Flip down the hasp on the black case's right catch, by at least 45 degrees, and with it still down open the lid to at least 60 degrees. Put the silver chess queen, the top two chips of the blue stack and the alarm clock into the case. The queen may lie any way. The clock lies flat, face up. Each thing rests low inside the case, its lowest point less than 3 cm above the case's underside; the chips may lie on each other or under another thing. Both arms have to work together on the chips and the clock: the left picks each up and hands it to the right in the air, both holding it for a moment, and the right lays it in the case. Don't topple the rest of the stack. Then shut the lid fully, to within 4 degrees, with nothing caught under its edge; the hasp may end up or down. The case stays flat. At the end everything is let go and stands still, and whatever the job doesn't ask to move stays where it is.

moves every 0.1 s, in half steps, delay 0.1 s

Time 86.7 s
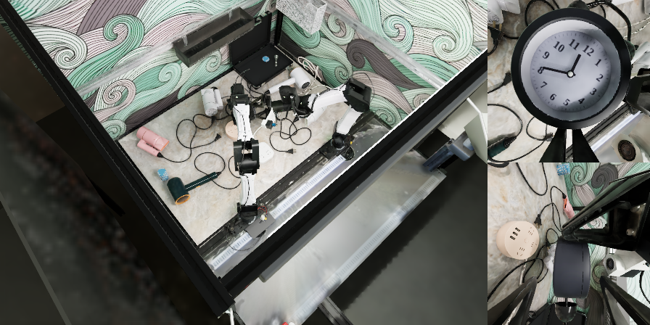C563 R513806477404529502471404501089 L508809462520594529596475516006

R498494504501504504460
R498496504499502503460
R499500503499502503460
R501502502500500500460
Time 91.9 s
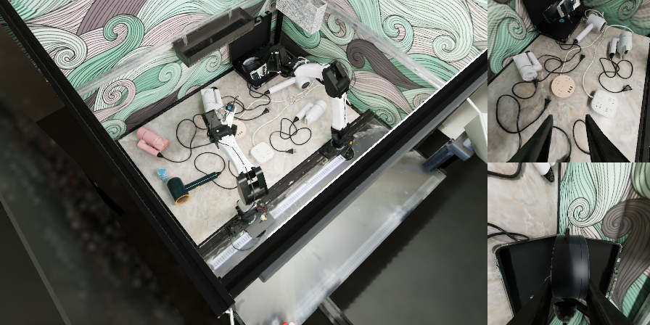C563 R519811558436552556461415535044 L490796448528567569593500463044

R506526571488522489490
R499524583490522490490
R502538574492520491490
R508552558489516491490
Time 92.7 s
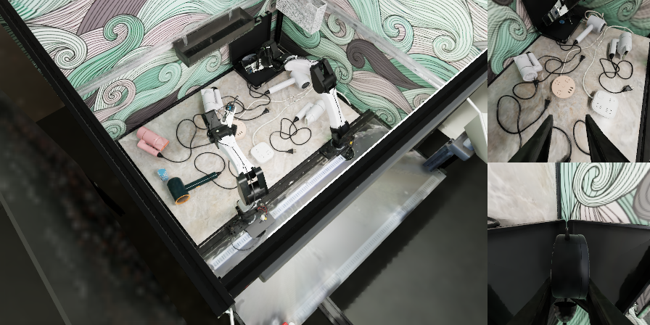C563 R517825573447560560459420545044 L490796448528567569593500463044

R497516527
R495514528502504503490
R498510526
R499512523
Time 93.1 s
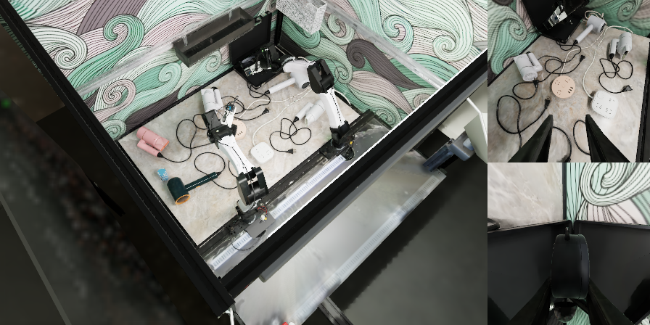C563 R516828575447560560460420545044 L490796448528567569593500463044

R499508523
R497508524
R499510523
R500512522
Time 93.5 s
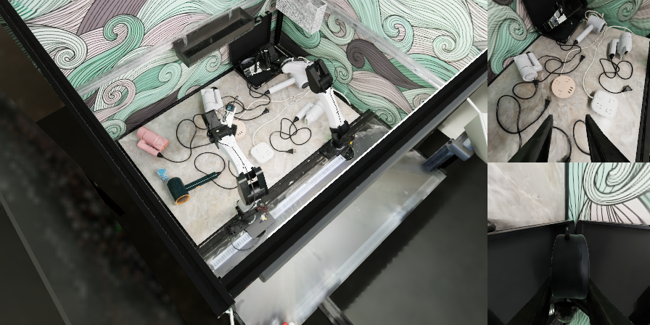C563 R516831576447560560460420544044 L490796448528567569593500463044

R500512522
R500508522
R501502519
R502496518
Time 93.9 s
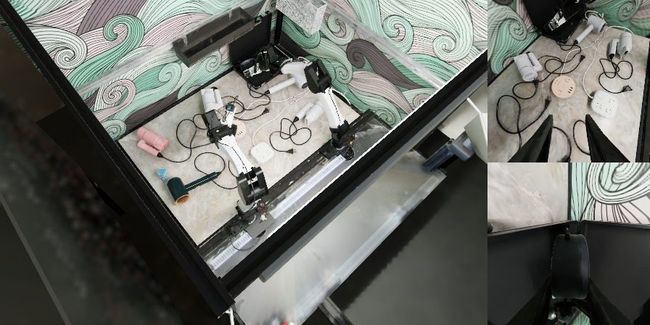C563 R515833576447560560460420545044 L490796448528567569593500463044

R501494516
R501494516
R503494515
R504498512
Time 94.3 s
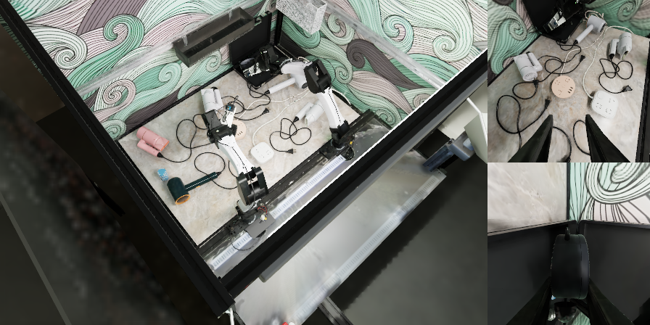C563 R515832578447559561461419544044 L490796448528567569593500463044

R505504507
R503506501
R502508496
R502506496
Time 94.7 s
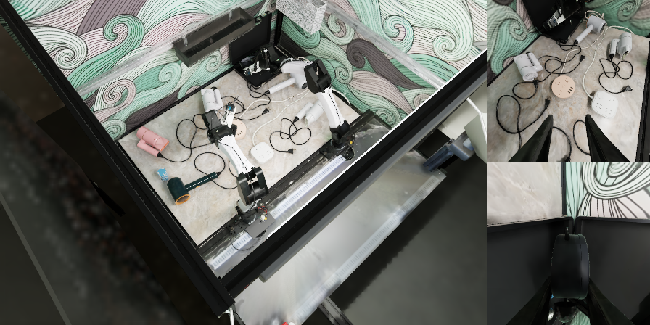C563 R516832579447559561461419544044 L490796448528567569593500463044

R501504497
R501504497
hold
hold
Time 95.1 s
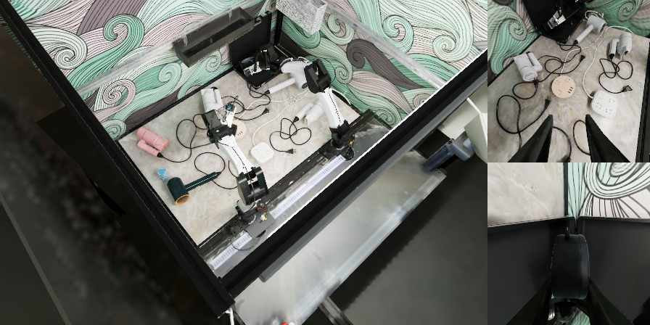C563 R516832579448560561461420545044 L490796448528567569593500463044

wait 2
R511500509
R524500520
R522504519
R518508512499498498490
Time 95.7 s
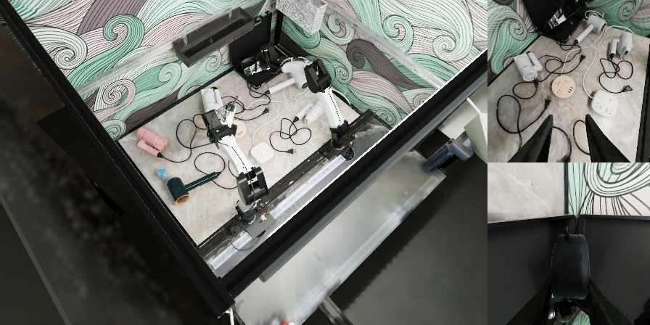C563 R518832580448560561462420546044 L490796448528567569593500463044

R508514502498496497514
R500518493498494497500
R499520491495494496524
R499526491494494495512
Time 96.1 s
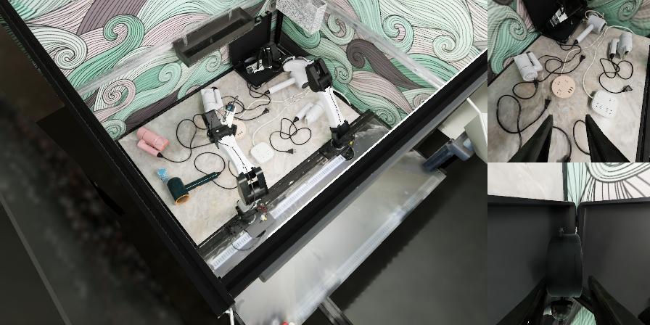C563 R520832582449560562463420546061 L490796448528567569593500463044

R500532490493494493529
R503540486492496491523
R510540476490496490512
R517534471492496491500
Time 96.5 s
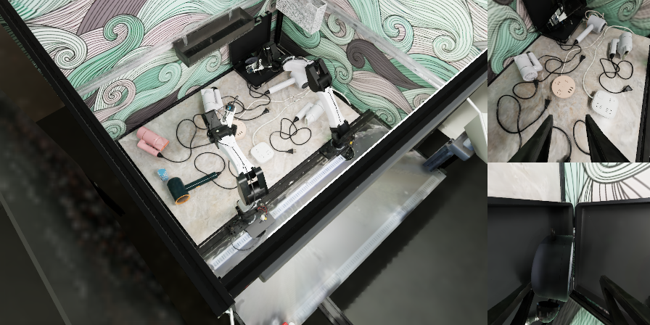C563 R520832583449559562463419546089 L490796448528567569593500463044

R524522464492496491500
R530508455493496493500
R535466449497496495500
R535418449
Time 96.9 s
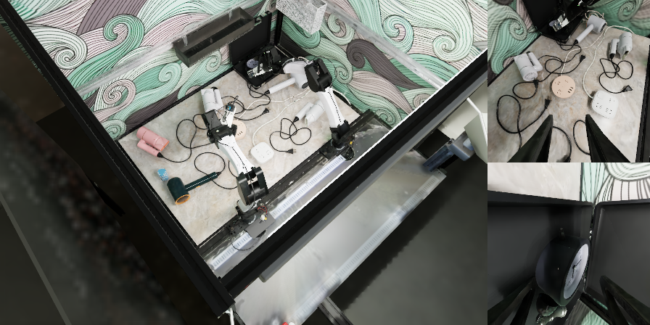C563 R524840578452565558459424551089 L490796448528567569593500463044

R534392455508496504500
R535402456509496506500
R536436463509496506500
R535464473511496509500
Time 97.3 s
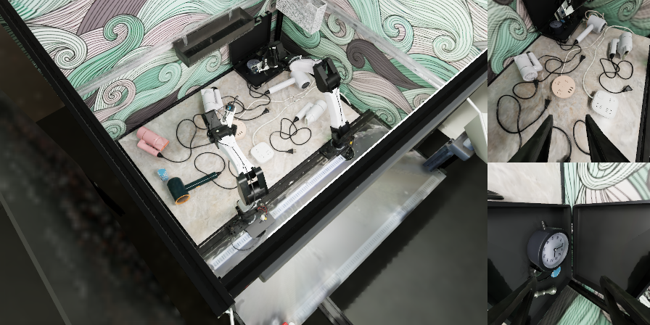C563 R527821574448557563464418545089 L490796448528567569593500463044

R526474489519494514495
R524466503526494521495
R520450518535496527494
R518434522542496532500
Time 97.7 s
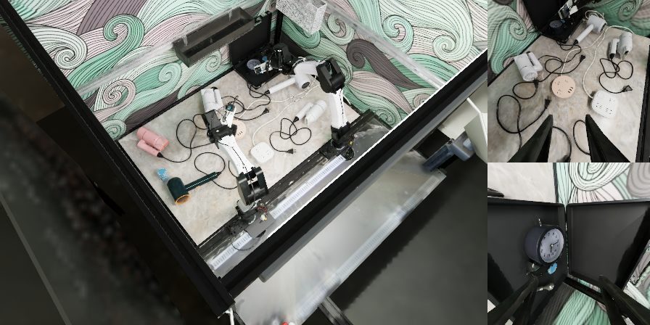C563 R530820575443547568471412537084 L490796448528567569593500463044

R513424523544494535495
R512422521547494536500
R512426521547494536495
R514440520545496534500
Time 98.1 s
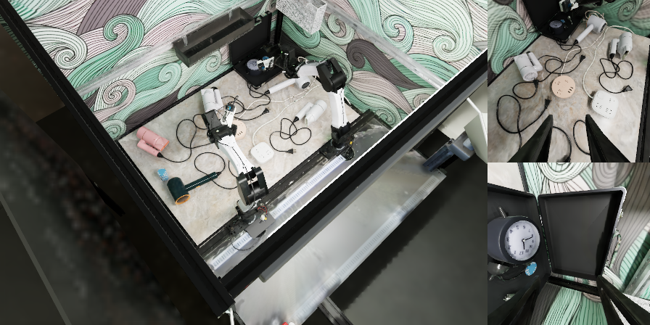C563 R532808581437519575489402516078 L490796448528567569593500463044

R514462520542496532495
R515482519535496529500
R512488521532496529495
R509478523532496529500
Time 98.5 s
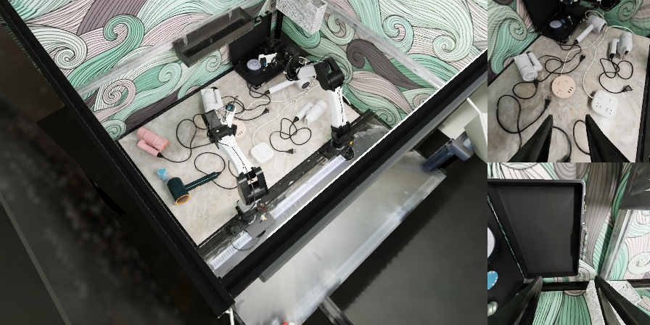C563 R534802586436493576505400495073 L490796448528567569593500463044

R494464531531496527500
R486458532528498522500
R484468526520498518500
R485488520512498511500
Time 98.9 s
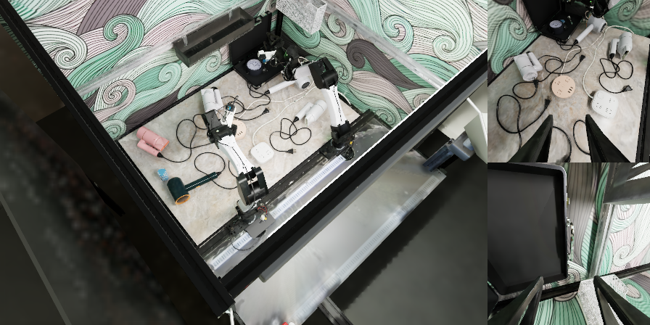C563 R531794592438471573519404478071 L490796448528567569593500463044

R485508517503498505500
R484520516498498501500
R486524515497500499500
R486526515
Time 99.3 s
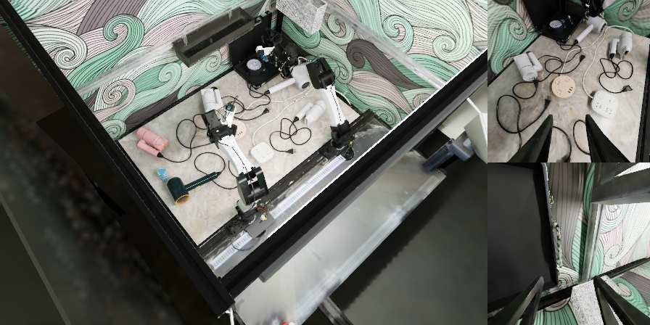C563 R529790594439464570524407473071 L490796448528567569593500463044

R487530516496500498500
R488534518493500497500
R488536518493500497500
R490540514491500497500
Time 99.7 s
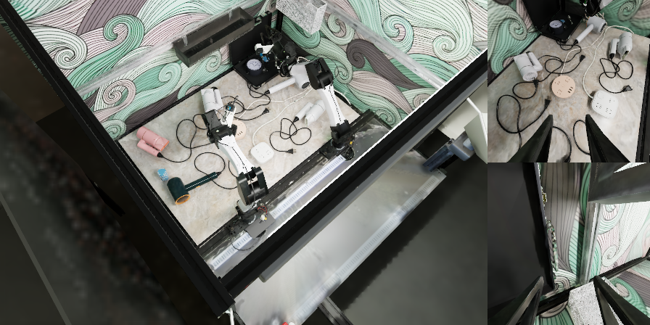C563 R528788596439460569526408470071 L490796448528567569593500463044

R494540512489502495500
R497542509488502494500
R496542508488502494500
R496542508488502494500
R497542509488502494500
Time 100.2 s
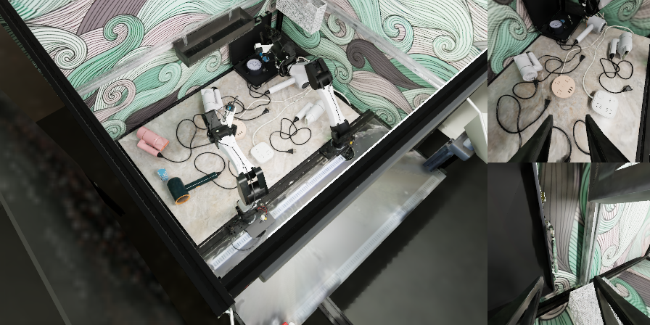C563 R528788597439460569526408470071 L490796448528567569593500463044

R497540507491502494500
R497536507492500496500
R499526503495500496500
R500516500
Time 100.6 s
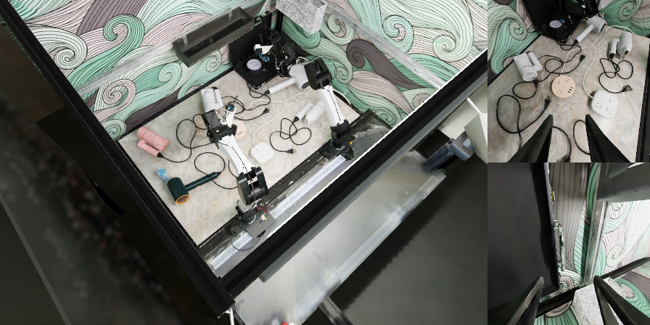C563 R527792598439464570524407473071 L490796448528567569593500463044

R502506499
hold
hold
hold
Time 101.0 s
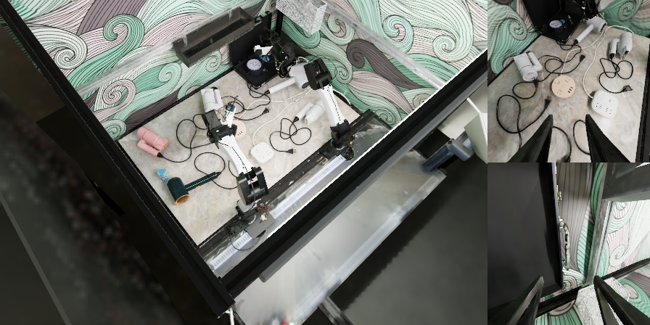C563 R527794598439465571524406474071 L490796448528567569593500463044

R501496497
R502494499
R501494497
R502492499
R501492497
R501492497
R490488510
R479482519
R469478529
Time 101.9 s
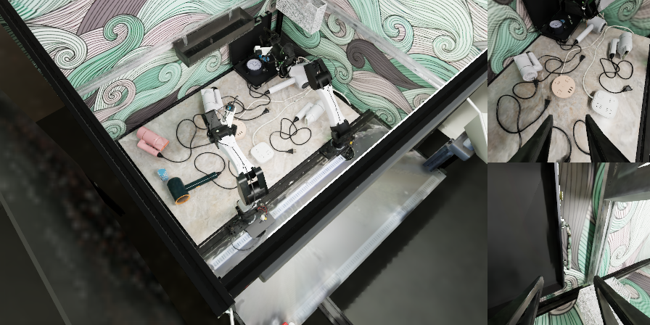C563 R527793598439464570524407473071 L490796448528567569593500463044

R463484535
R461498534
R456506535492500496500
R456508535491500494500
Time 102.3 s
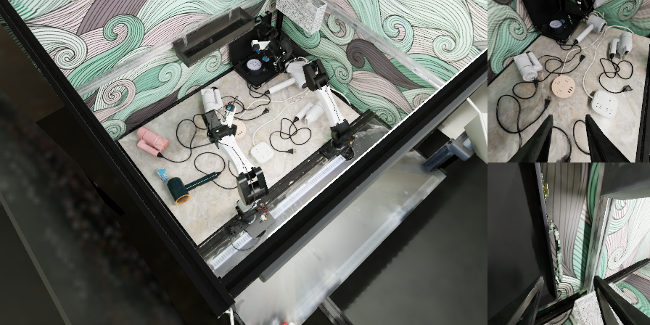C563 R523788604439461569526408471071 L490796448528567569593500463044

R456506535492502496500
R467510525494502495500
R477516516494502495500
R487522509493502493500
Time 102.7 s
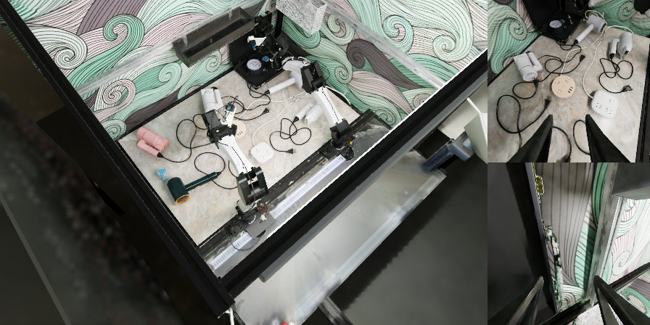C563 R518787607439462570526408472071 L490796448528567569593500463044

R489514505495502496500
R491508504498502497460
R492506503499502498460
R493504500499500498460
